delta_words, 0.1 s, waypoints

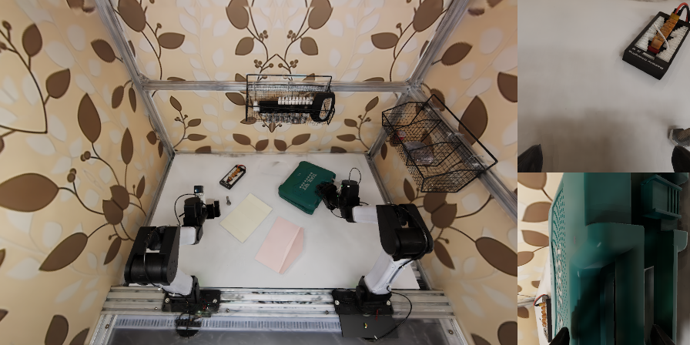R 290 833 565, -36 54 76, 46 81 -36, 59. L -233 831 502, 5 54 84, 100 -9 0, 94. Camera 893, 0 77 63, 100 0 0

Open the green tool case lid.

R left 2 up 3 away 6 tipaway 1 cw 1 open 1 L right 0
